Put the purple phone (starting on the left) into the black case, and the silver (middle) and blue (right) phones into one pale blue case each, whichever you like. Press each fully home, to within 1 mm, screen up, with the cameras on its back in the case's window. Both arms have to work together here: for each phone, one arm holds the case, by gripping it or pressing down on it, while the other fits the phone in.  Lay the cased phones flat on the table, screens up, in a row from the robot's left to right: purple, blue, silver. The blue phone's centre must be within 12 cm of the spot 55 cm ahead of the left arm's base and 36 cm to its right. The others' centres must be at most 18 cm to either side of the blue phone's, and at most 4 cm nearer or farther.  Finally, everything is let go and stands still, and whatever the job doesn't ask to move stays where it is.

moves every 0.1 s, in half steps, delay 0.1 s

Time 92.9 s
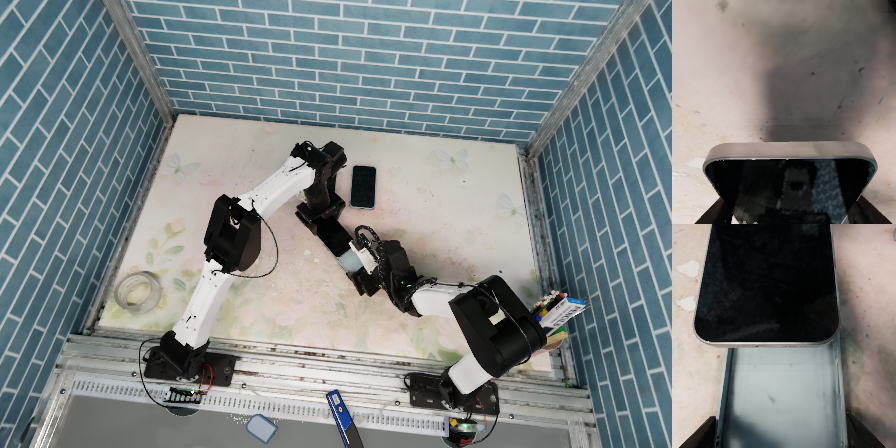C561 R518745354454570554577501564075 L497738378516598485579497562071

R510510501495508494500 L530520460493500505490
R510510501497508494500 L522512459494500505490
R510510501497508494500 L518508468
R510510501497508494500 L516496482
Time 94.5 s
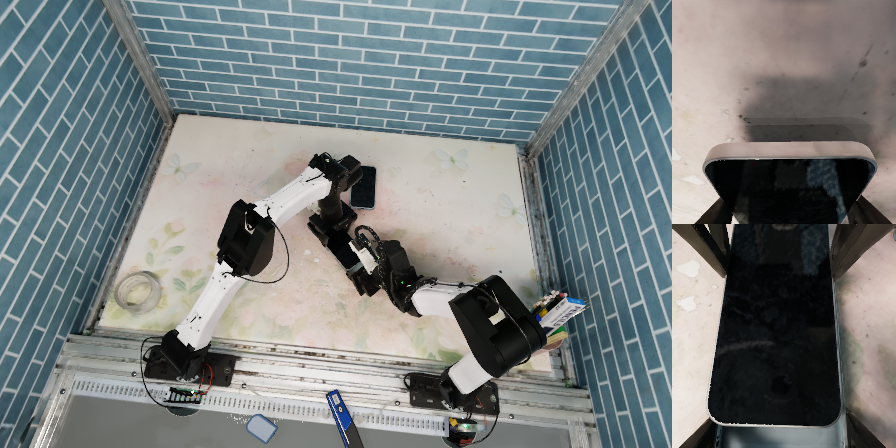C561 R518745354454570554577501564075 L503743371512597480579503561071

R510510501497508494500 L495492507
R510510501497508494500 L497494506
R510510501497508494500 L498494504
R510510501497508494500 L498498504
R510510501497508494500 L496498504
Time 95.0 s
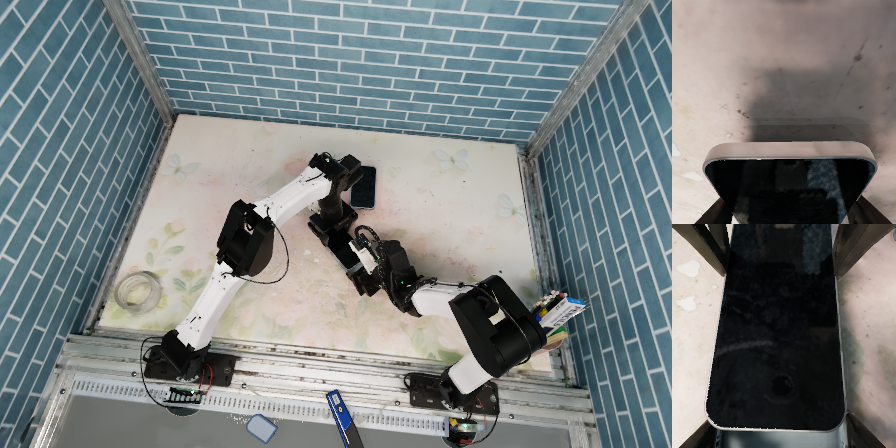C561 R518745354454570554577501564075 L504742371512597481579502561071

R510510501495508494500 L496498504
R510510501497508494500 L498500502
R510510501497508494500
R510510501497508494500
R510510501497508494500
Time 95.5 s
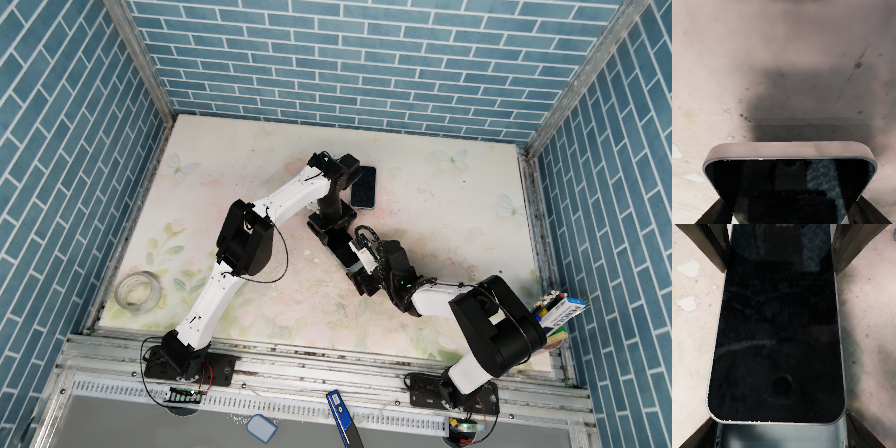C561 R518745354454570554577501564075 L503742372512597481579502561071

R510510501497508494500 L504496498
R510510501497508494500 L508492497
R510510501495508494500 L511488495
R510510501497508494500 L511488493
R510510501497508494500 L512498485
R510510501495508494500 L513506474
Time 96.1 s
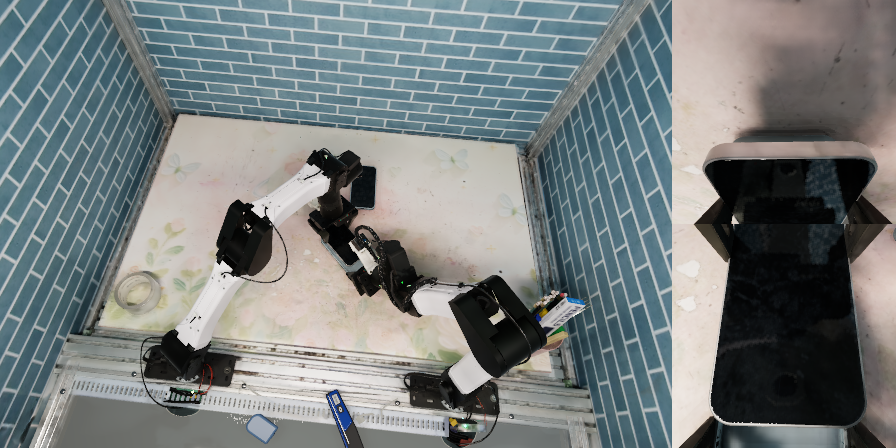C561 R518745354454570554577501564075 L504739373514597482579500562071

R510510501495508494500 L519510470
R510510501497508494500 L518512468
R510510501497508494500 L517512472
R510510501497508494500 L514510480
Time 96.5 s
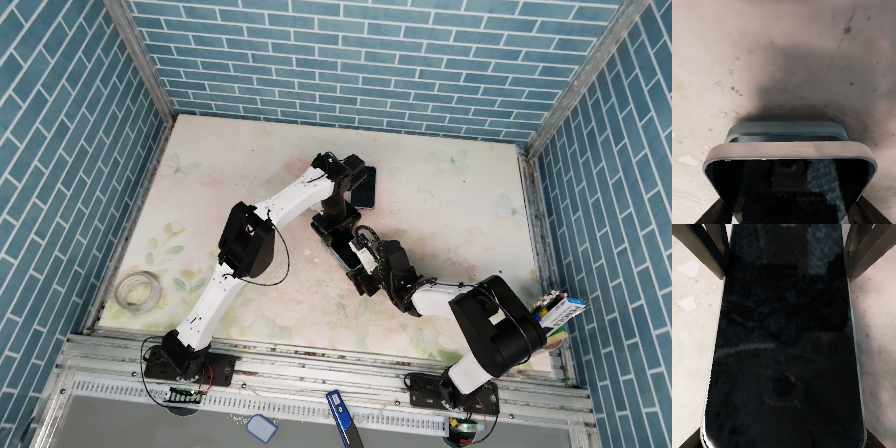C561 R518745354454570554577501564075 L506740369513597481579502561071

R510510501497508494500 L511506489
R510510501497508494500 L507506491
R510510501495508494500 L505506491
R510510501497508494500 L505506491
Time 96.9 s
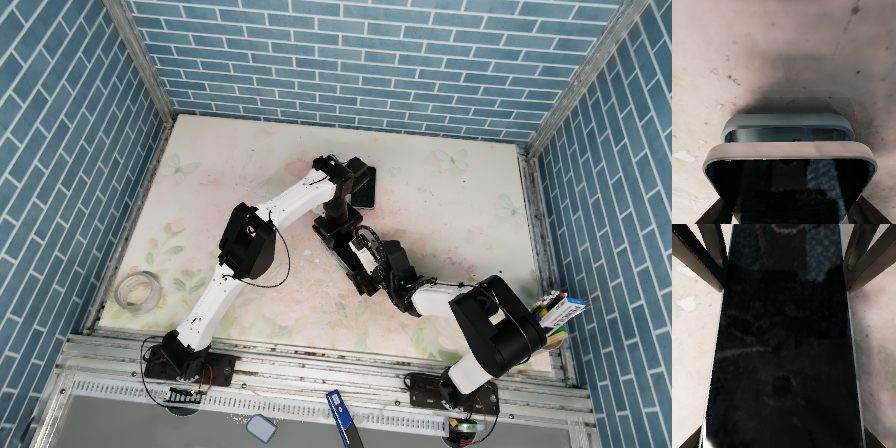C561 R518745354454570554577501564075 L507740368513597481579502562071

R510510501497508494500 L505506491
R510510501497508494500 L505506493
R510510501497508494500 L504504496
R510510501497508494500
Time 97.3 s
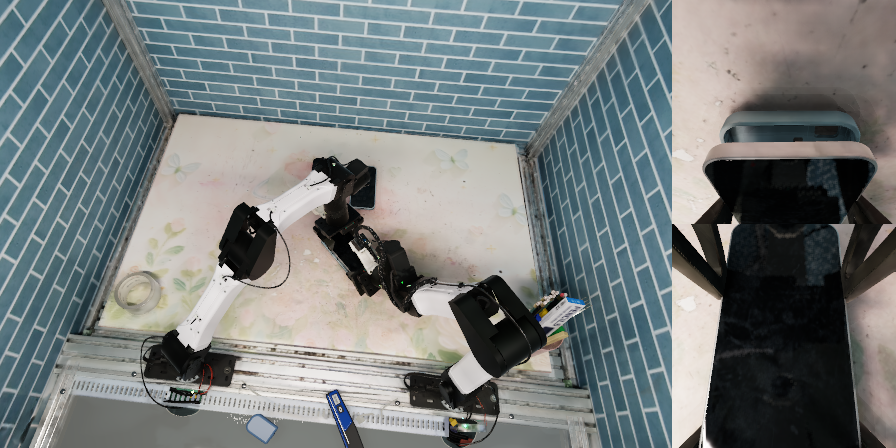C561 R518745354454570554577501564075 L507741367513597481579502562071

R510510501497508494500
R510510501497508494500
R510510501497508494500
R510510501495508494500
R510510501497508494500
R510510501497508494500 L500506498
R510510501495508494500 L500512498
R510510501497508494500 L500520496
R510510501497508494500 L502522498
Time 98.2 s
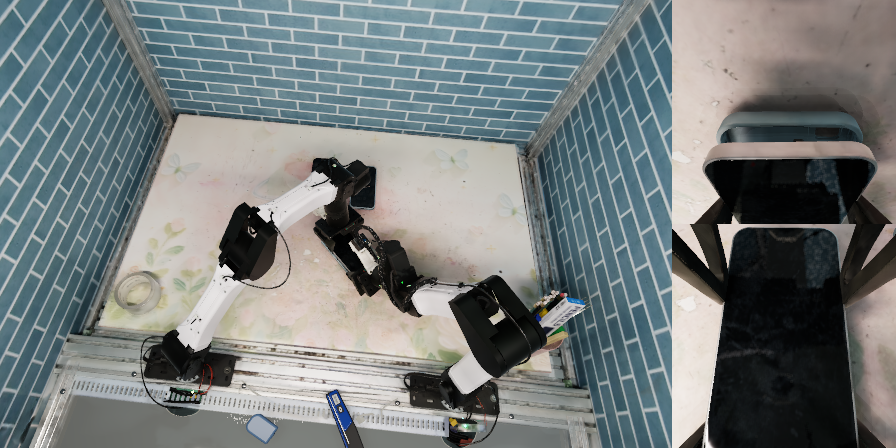C561 R518745354454570554577501564075 L507742367512597481579502562071

R510510501495508494500 L504518500
R510510501497508494500 L504518502
R510510501497508494500 L504516500
R510510501497508494500 L502516500
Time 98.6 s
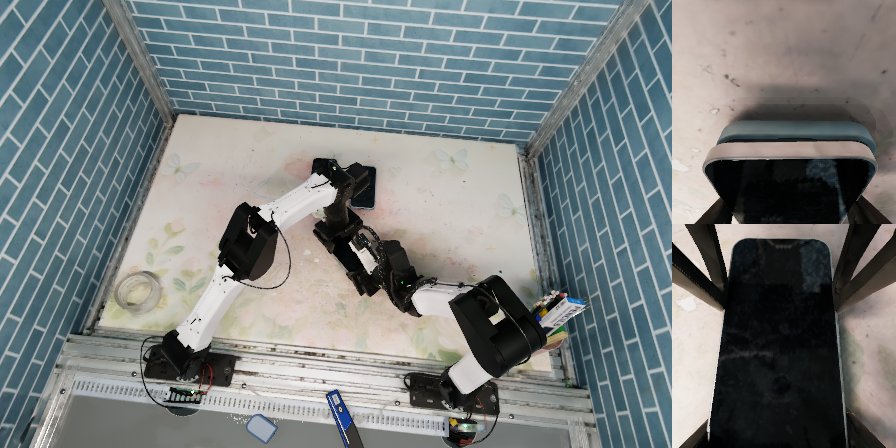C561 R518745354454570554577501564075 L507744367512597481578502562071

R510510501497508494500 L502516500500502500514
R510510501495508494500 L502516500500502500511
R510510501495508494500 L502516500500502500508
R510510501497508494500 L509516505
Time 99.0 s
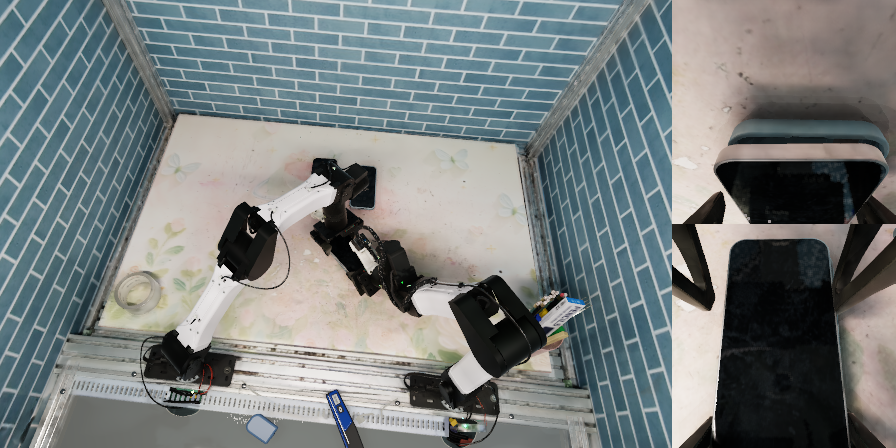C561 R518745354454570554577501564075 L506743366511597480578504562082

R510510501497508494500 L509516505
R510510501497508494500 L509516505
R510510501497508494500 L509490505
R510510501497508494500 L509466505
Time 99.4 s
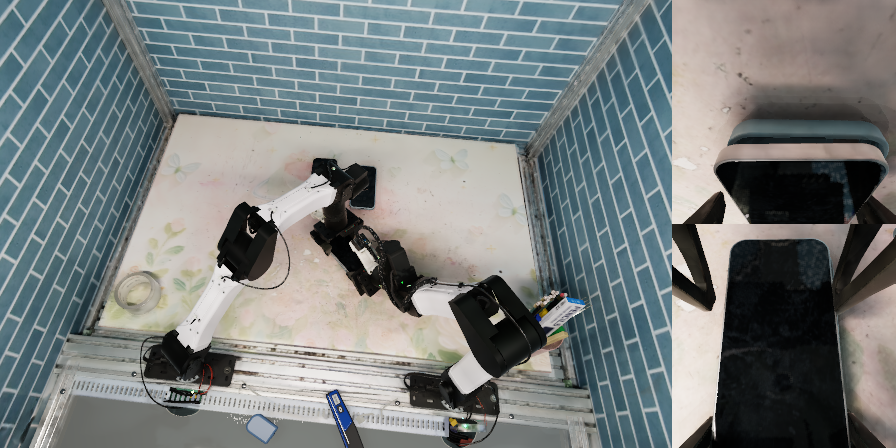C561 R518745354454571554577501564075 L506744366511597480578504562081

R510510501497508494500 L509448505
R510510501497508494500 L504436502
R510510501497508494500 L488462485493502507500
R510510501497508494500 L476488470487502514500
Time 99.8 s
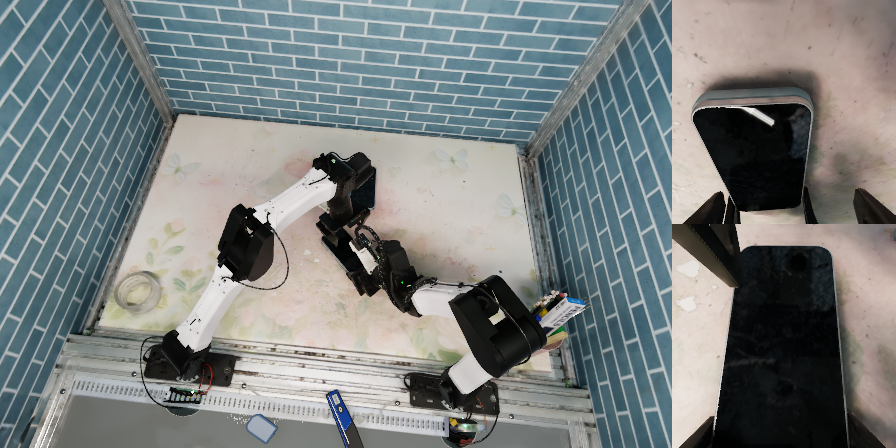C561 R518745354454570554577501564075 L512735370520597487578493562081

R510510501495508494500 L476516465486500516466
R510510501497508494500 L480526464488500515466
R510510501497508494500 L478538470488500515474
R510510501497508494500 L480536480491498513491
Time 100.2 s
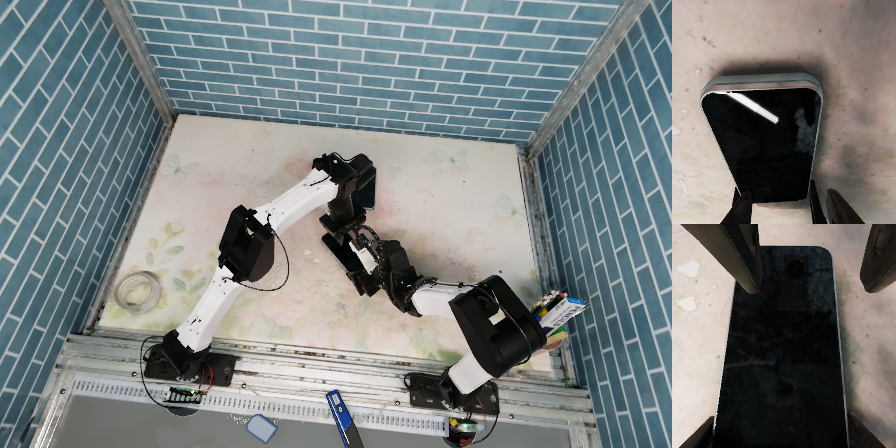C561 R518745354454570554577501564075 L511736367517597484579496561046

R510510501497508494500 L481534488493498509495
R510510501497508494500 L479536490493496509500
R510510501497508494500 L481532492495498509500
R510510501497508494500 L483526494497498508500
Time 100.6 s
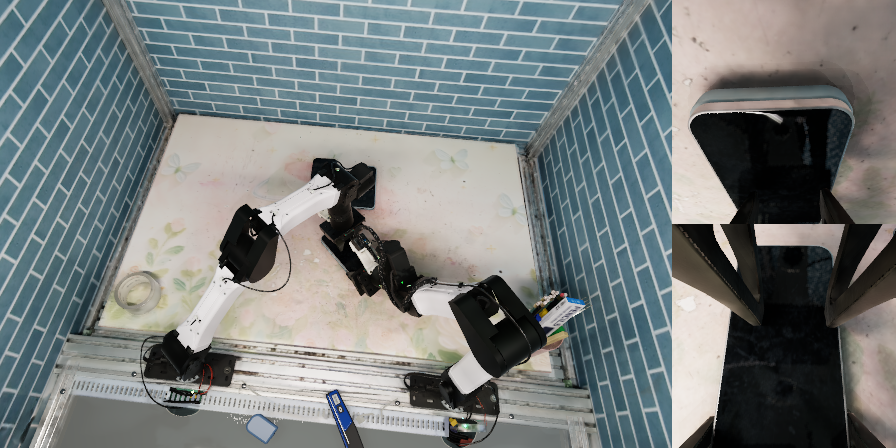C561 R518745354454571554577501564075 L511742366516597482580498560040

R510510501497508494500 L483522494497498508500
R510510501497508494500 L481524494495498509500
R510510501497508494500 L481524494495496509500
R510510501495508494500 L481520492495498509500
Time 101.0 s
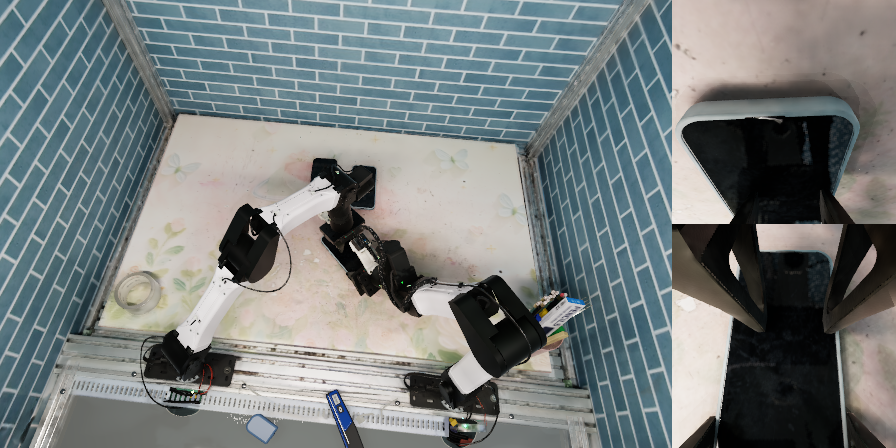C561 R518745354454570554577501564075 L511744366516597482580498560040

R510510501497508494500 L481522492495498509500
R510510501497508494500 L481522494495498511500
R510510501497508494500 L481522494493498511500
R510510501497508494500 L481520494493498511500
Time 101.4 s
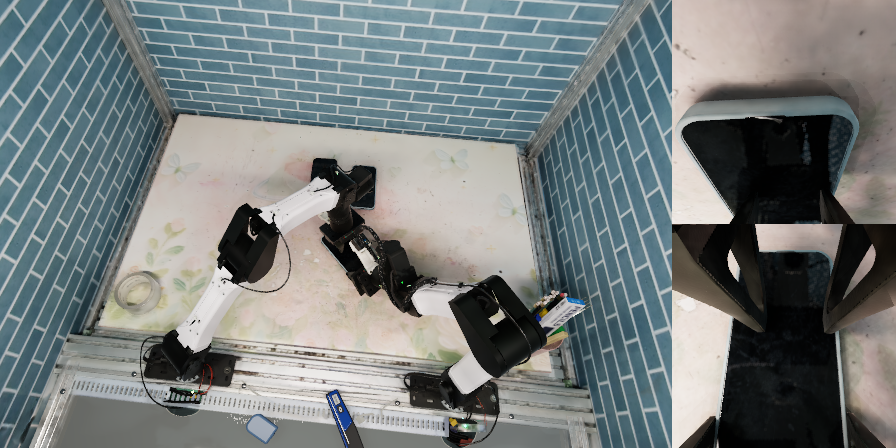C561 R518745354454570554577501564075 L511744366517597483580497560040

R510510501497508494500 L481520494493496511500
R510510501497508494500 L481522494493498511500
R510510501497508494500 L481520494493498511500
R510510501497508494500 L483520492493498509500
R510510501497508494500 L483520492495498509500
R510510501497508494500 L485518492495498509500
R510510501497508494500 L487518491495498509500
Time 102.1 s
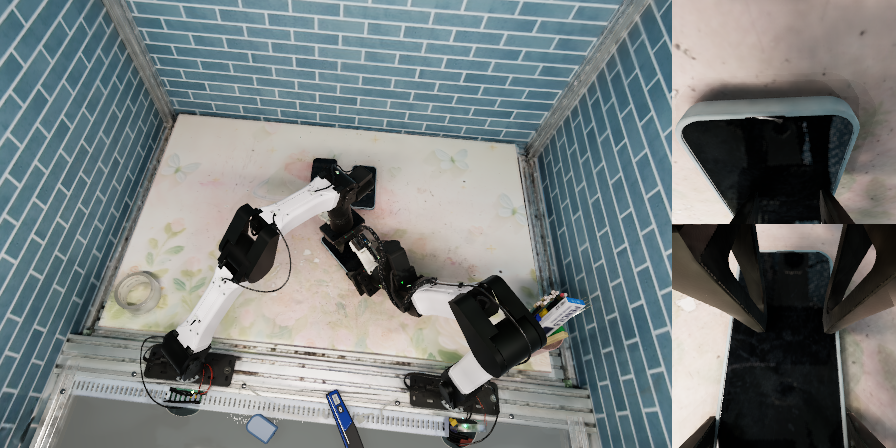C561 R518745354454571554577501564075 L511744366517597482580497560040

R510510501497508494500 L487518493495498507500
R510510501497508494500 L487518493495498507500
R510510501497508494500 L487518493497500506500
R510510501497508494500 L489518491497500506500
R510510501497508494500 L489518491497500506500
R510510501497508494500 L487518491497500506500
R510510501497508494500 L487518493497500506500
R510510501497508494500 L487518493495500507500
R510510501497508494490 L485504496497500506500
R510510501497508494490 L484490498497500506500
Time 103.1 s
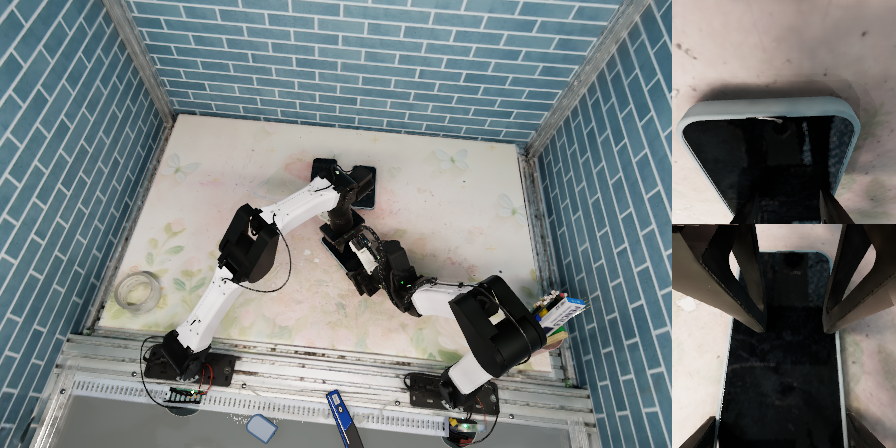C561 R518745354454570554577501564075 L511744366516597482579498561040

R510510501497508494490 L480456500497500506500
R510510501497508494490 L474424505497500506500
R510510501497508494490 L447414494498500504540
R510510501497506494490 L422408483502500502540
